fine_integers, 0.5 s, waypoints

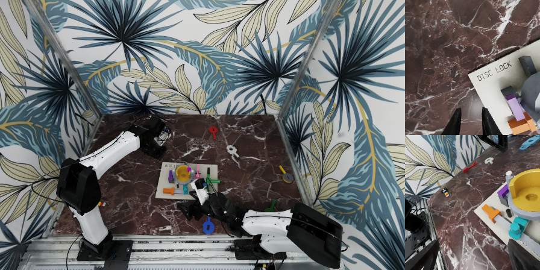R 163 -9 115, 42 85 -32, 72 -53 -45, 84. L 372 126 123, 25 -9 -96, -49 -87 -5, 24. Camera -113 -65 890, 62 -1 -79, -1 -100 1
16286,-873,11489,-19459,-6125,-10167,8395,37169,12646,12327,29900,-7937,4212,2401

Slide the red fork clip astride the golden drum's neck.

16285,-877,11484,-19441,-6130,-10186,8402,40066,20611,10624,30905,-6991,2637,2454
